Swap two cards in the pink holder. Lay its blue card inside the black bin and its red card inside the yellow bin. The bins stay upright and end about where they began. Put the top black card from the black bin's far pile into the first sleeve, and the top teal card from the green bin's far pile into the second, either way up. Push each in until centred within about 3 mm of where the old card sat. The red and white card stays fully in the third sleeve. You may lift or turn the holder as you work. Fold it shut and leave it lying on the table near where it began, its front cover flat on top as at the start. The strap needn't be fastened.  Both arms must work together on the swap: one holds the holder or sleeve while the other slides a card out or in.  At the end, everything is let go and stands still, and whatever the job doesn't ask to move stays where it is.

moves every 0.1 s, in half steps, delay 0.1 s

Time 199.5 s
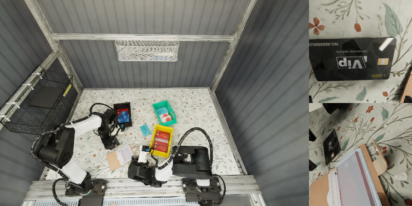C551 R461709317448549570576564511000 L422712339494599492555497417095

L503496512508496498500
L503496512506496498500
L503494510506496498500
L501494510506496498500
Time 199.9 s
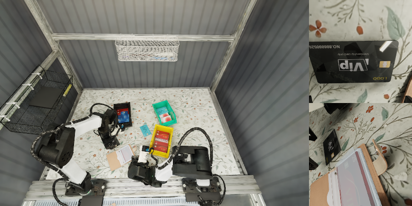C551 R461709317448549570576564511000 L422713340494600493556497417095

L502494508
L502494506
L502494504
L500494504
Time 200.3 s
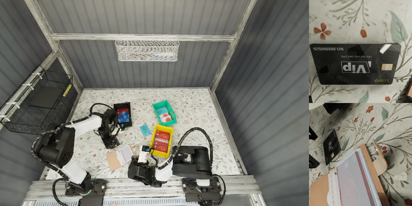C551 R461709317448549570576564511000 L422713341494600494557498418095

L500494502
L500494502
L502496502
hold
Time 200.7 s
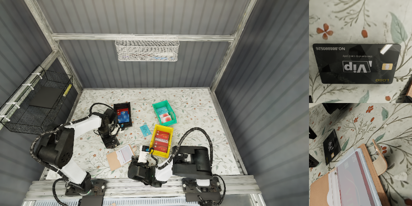C551 R461709317448549570576564511000 L422712341495600495557499418095

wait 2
R500506502 L498514500
R500510502 L498524502
R500514502 L498532500502500502500
R500514502 L498530498
R500518500 L498532496
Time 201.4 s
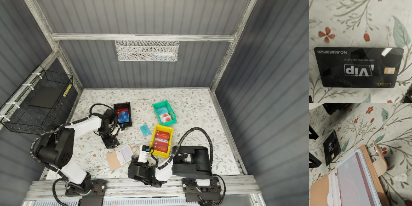C551 R461709317448549570576564511000 L423714341495600497557500418095

R500522500 L496532500
R500524500 L496532498
R502526500 L496532496
R502526500 L496530496
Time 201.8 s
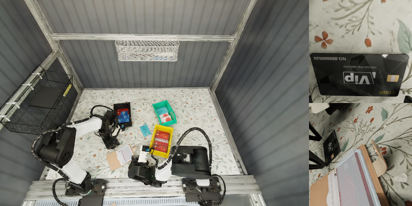C551 R461710317448549570575565511000 L423716342496600498557501418095

R502528500 L494526494
R502528500 L494522494496500504500
R502522500 L494518494496500504500
R502518500 L494516494494500504500
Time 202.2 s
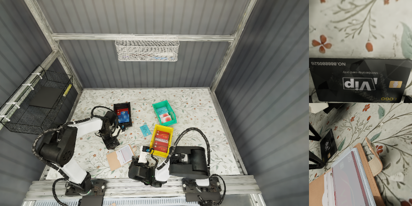C551 R461711317448549570576565510000 L423717342496600498557501418095

R500516498 L494516492494500504500
R500516498 L494516492494500504500
R500516498 L494512494
R500516498 L496510496
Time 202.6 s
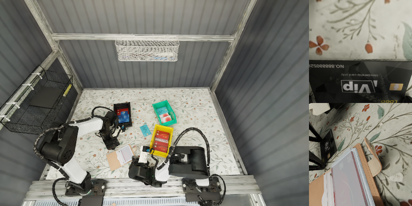C551 R461712317448549570575565510000 L423718342495600497557500418095

R500514498 L496510496
R500510498 L496510496
R502510498 L496510496
R504508498 L496510496
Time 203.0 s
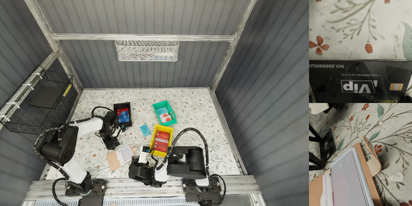C551 R461712318448548571575566510000 L423718342495600497557500418095

R504508498 L496510496
R504508498 L496510496
R504508498 L496510496
R504508498 L496510496
R504508498 L496510496
R504508498 L496510496
R504508498 L496510496
R504508498 L496510496
R504508498 L494510496
R504508498 L496510496
R504508498 L496510496
R504506498 L496510496
R502506498 L496508496
R502506498 L496510496
R502506498 L496510496
R502504498 L496510496
R502504498 L496510496
R502504498 L496512496
R504504498 L496512496
R504504498 L496516496496500502500
R504504498 L496516496
R502504500 L496516494
R502504500 L496516494
R502504498 L496516494
R502504500 L496516494
R502504500 L496516494
R502504500 L498516494
R502504500 L496516494
R502504500 L498516494
R502504500 L496516494
R502504500 L496516494
R502504500 L496518494494502500500
R502504500 L498520494494502500500
R502504500 L498522494492502500500
R502504500 L498522494492502500500
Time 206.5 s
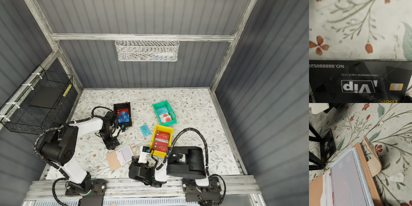C551 R461712318448548571575566511000 L423718342496600497557500418095

R502504500 L498522494492502500500
R502504500 L498522494492502500500
R502504500 L498522494492502500500
R502504500 L498522494492502500500
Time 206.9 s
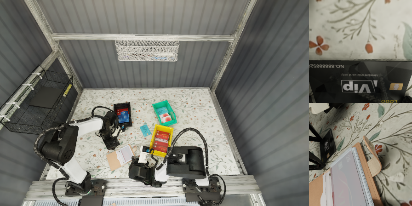C551 R461712318448548571575566511000 L423718342496600496557499418095

R504504500 L498522494494502500500
R502504500 L498522494494502500500
R502504500 L498522494494502500500
R502504500 L498522494494502500500
R502504500 L498522494494502500500
R502504500 L498522494494502500500
R502504500 L498522494494502500500
R502504500 L498522494
R502504500 L498522494494502500495
R502504500 L498522494494502500495
R502504500 L498522494494502500495
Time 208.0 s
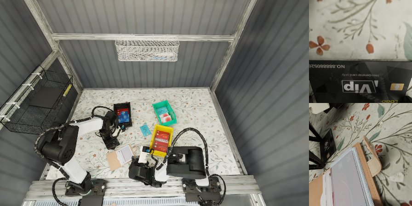C551 R461712318448548571575566511000 L423718342495600496557500418092

R502504500 L500522492494502500495
R502504500 L500522492494502500495
R502504500 L498522492494502500495
R502504500 L499522490494502500495
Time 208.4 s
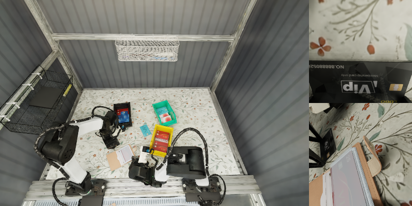C551 R461712318448548571575566511000 L423718342495600497557500418086

R502504500 L499522490494502500495
R502504500 L499522490494502500495
R502504500 L499522490494502500495
R502504500 L499522490494502500509
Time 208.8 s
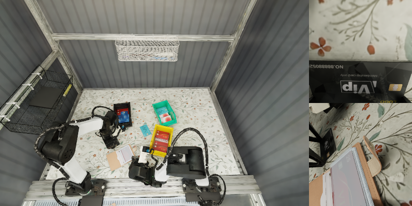C551 R461712318448548571575566511000 L423718342495600497557500418085

R502504500 L499522490494502500500
R502504500 L499522490494502500500
R502504500 L499522490494502500500
R502504500 L499522490494502500500
R502504500 L499522490494502500500
R502504500 L499522490494502500500
R502504500 L499522490494502500500
R502504500 L498516492494502500500
R502504500 L500510494494502500500
R502504500 L500502496494502500500
R502504500 L500496498494502500500
R502504500 L500488498494502500500
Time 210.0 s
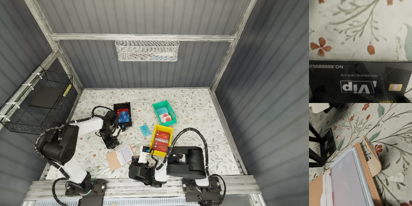C551 R461712318448548571575566511000 L423718342495600496557500418085

R502504500 L500478498494502500500
R502504500 L501462490
R502504500 L501448482
R502504500 L506442460
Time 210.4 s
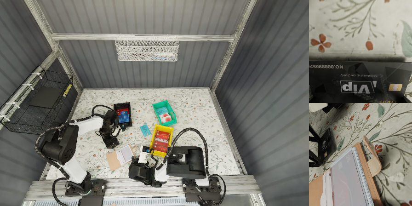C551 R461712318448548571575566511000 L422717341495600494557498418085

R502504500 L511438445500504498500
R502504500 L520454425500506498500
R502504500 L521478405496508502500
R502504500 L514494421494504502500
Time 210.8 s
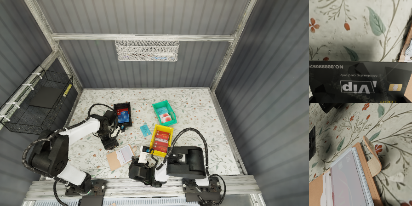C551 R461712318448548571575566511000 L425709335495600497554500416085

R502504500 L514498425496502502500
R502504500 L516496431498502502500
R502504500 L513496439
R502504500 L513498445500500502500
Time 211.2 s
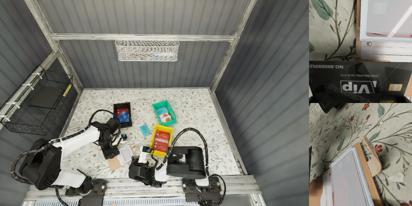C551 R461712318448548571575566511000 L428709323494600496550500413085

R502504500 L509502450500498502500
R502504500 L507504452
R502504500 L506500460500500502500
R502504500 L501506476
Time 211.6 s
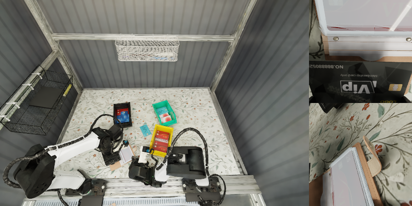C551 R461712318448548571575566511000 L431709316494600497548500412085

R502504500 L499512486
R502504500 L496516492
R502504500 L500516498
R502504500 L504516502
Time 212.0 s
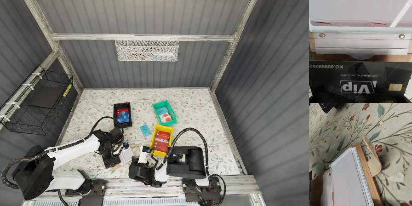C551 R461712318448548571575566511000 L430711313493600496548500413085

R502504500 L506518502
R502504500 L506516502
R502504500 L504510502
R502504500 L502504502
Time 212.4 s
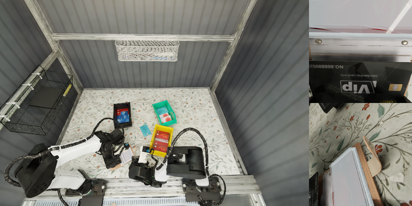C551 R461712318448548571575566511000 L431713313493600496549500413085

R502504500
R502504500
R502504500
R502504500
R502504500
R502504500
R502504500
R502504500
R502504500 L502504500
R502504500 L504506500
R502504500 L506508500
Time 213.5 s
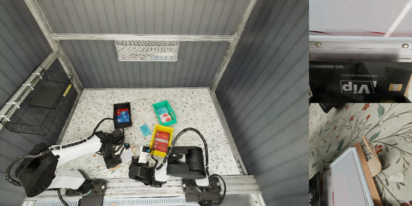C551 R461712318448548571575566511000 L431714313493600496549500413085

R502504500 L508508502
R502504500 L508506502
R502504500 L508506502
R502504500 L506504502
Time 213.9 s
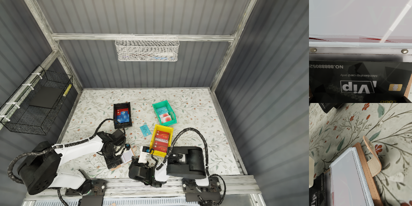C551 R461712318448548571575566511000 L432715313493600496548500413085

R502504500 L504502502
R502504500
R502504500
R502504500
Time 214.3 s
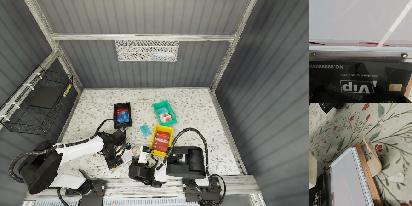C551 R461712318448548571575566511000 L433716314493600496549500413085

R502504500
R502504500
R502504500
R502504500 L502500502
R502504500 L504500504
R502504500 L506500504500498498500
R502504500 L510498507
R502504500 L512496509
R502504500 L512496509
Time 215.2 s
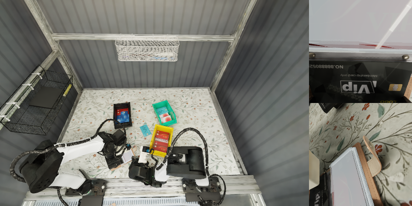C551 R461712318448548571575566511000 L433716314492600496549500413085

R502504500 L512494509
R502504500 L512492509
R502504500 L512492509
R502504500 L512492509
R502504500 L511492511
R502504500 L510492509
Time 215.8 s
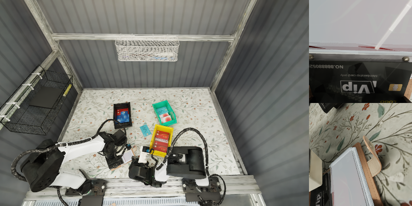C551 R461712318448548571575566511000 L433716314492600496549500413085

R502504500 L508494506
R502504500 L504498500
R502504500
R502504500
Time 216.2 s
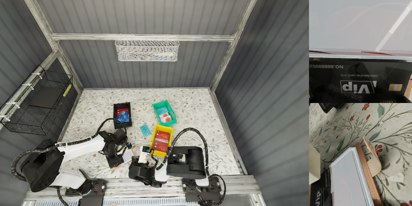C551 R461712318448548571575566511000 L434716315494600496549500413085

R502504500
R502504500
R502504500 L502500502
R502504500
R502504500 L506500502
R502504500 L506500504
R502504500 L506500504
R502504500 L506500504
R502504500 L506502504
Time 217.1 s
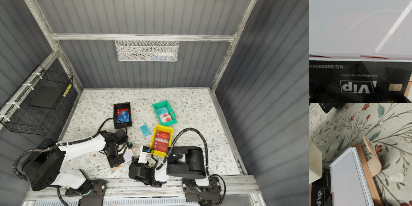C551 R461712318448548571575566511000 L435715315494600496549500413085

R502504500 L508500504
R502504500 L508500504
R502504500 L508500504
R502504500 L510500507
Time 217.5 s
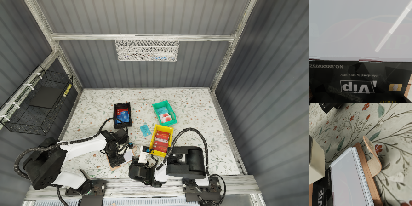C551 R461712318448548571575566511000 L436716315493600496549500413085

R502504500 L510500507
R502504500 L508500506
R502504500 L504500504
R502504500 L504500504
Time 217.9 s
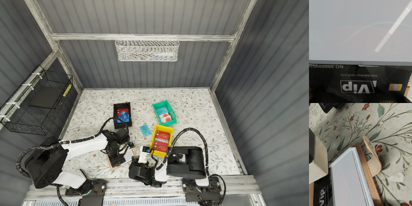C551 R461712318448548571575566511000 L437716316493600496549500413085

R502504500 L504500504
R502504500 L504500504
R502504500 L504500504
R502504500 L504500504
R502504500 L504500502
R502504500
R502504500
R502504500
R502504500
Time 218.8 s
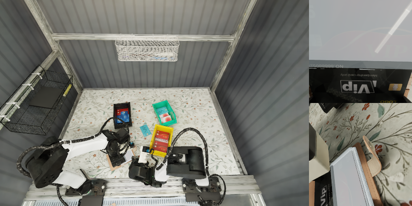C551 R461712318448548571575566511000 L437716316494600497550500413085

R502504500
R502504500 L500500500
R502504500 L504500502
R502504500 L506500504
R502504500 L510500505
R502504500 L514500507
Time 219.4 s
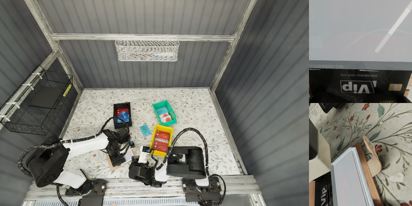C551 R461712318448548571575566511000 L438716316493600496550500413085

R502504500 L516500507
R502504500 L516500509
R502504500 L518500509
R502504500 L517500511
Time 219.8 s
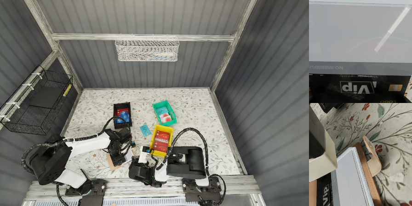C551 R461712318448548571575566511000 L439716317492600495550500413085

R502504500 L519500511
R502504500 L519500511
R502504500 L519500511
R502504500 L516500509
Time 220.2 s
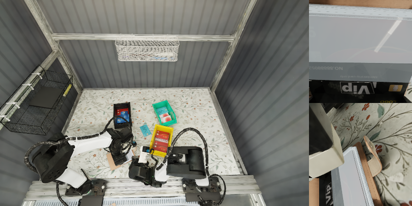C551 R461712318448548571575566511000 L440716318492600495550500413085

R502504498 L512500507
R502504498 L508500504
R502504500 L506500504
L506500504
R502504498 L506500504
R502504498 L506500504
R502504500 L504500504
R502504500 L504500504
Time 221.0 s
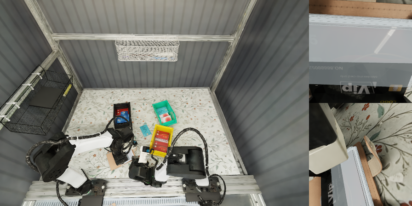C551 R461712318448548571575566511000 L442716318493600496550500413085

R502504498 L502500502
hold
R502504500
R502504498
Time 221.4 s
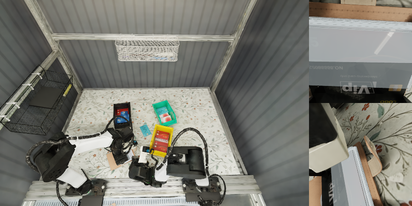C551 R461712318448548571575566511000 L442716319493600496550500413085

R502504498
R502504500
R502504500 L498500500500502502514
R502504498 L498500498500502502511
R502504500 L496500496498502502507
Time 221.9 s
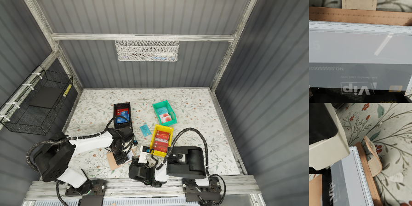C551 R461712318448548571575566511000 L443716319495600497550500413092

R502504500 L490502491
R502504500 L489502489
L489502489
R502504498 L479502487500502496500
R502504500 L473502486505504490500
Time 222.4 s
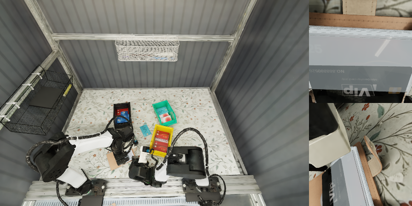C551 R461712318448548571575566511000 L443716319495600497549500413095

R502504500 L473500484507506486500
L480498495509504482500
R502504498 L488500499509506480500
R502504498 L488504499509506480500
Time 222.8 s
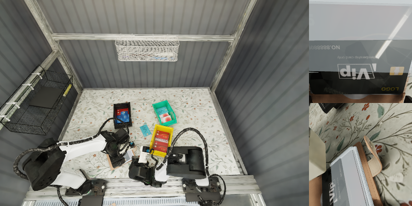C551 R461712318448548571575566511000 L439716317500600500547500412095

R502504498 L494502500509506484500
R502504500 L504502504507504488500
R502504498 L512504507504502492500
R502504498 L510506505502500494500
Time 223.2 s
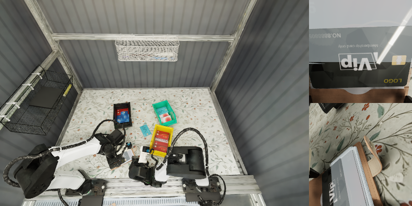C551 R461712318448548571575566511000 L437716316505600503545500411095

R502504500 L506506502
R502504500 L504506500
L502506500
R502504498 L502506498
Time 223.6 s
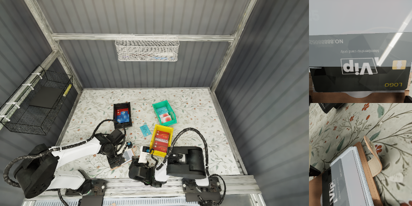C551 R461712318448548571575566511000 L438716317507600504545500411095

R502504498 L502506498
L500506498
R502504500 L500504498
R502504500
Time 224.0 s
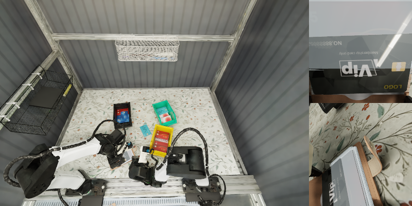C551 R461712318448548571575566511000 L438716317507600503545500411095

R502504498
R502504498
hold
R502504498 L498500500500500500463
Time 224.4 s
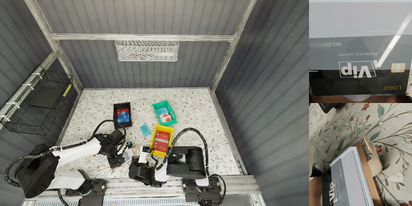C551 R461712318448548571575566511000 L438716317508600504545500411095

R502504498 L498500500500500500463
R502504498 L498500500500500500479
R502504500
R502504498
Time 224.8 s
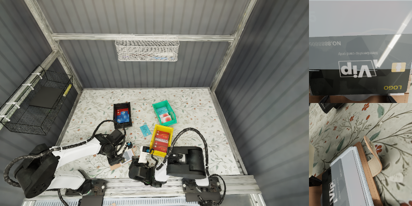C551 R461712318448548571575566511000 L438717317508600503545500411059

R502504498
R502504500
R502504498
R502504498 L502500502
R502504498 L506500504
L510500505
R502504498 L514500507
R502504498 L516498509
L519496513
L523494515
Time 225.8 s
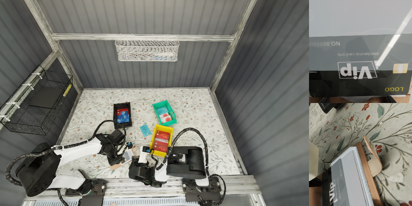C551 R461712318448548571575566511000 L438717317507600502545499411058

R502504500 L525494517
R502504498 L525494517
R502504498 L527494518504498496500
R502504498 L527494520504498496500
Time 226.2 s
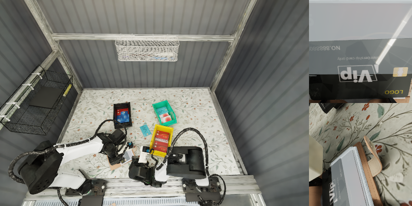C551 R461712318448548571575566511000 L439717317505600501545499411058

R502504498 L529494520504498494500
R502504500 L531494520504500494500
L533494522506500492500
R502504498 L535494522506500492500
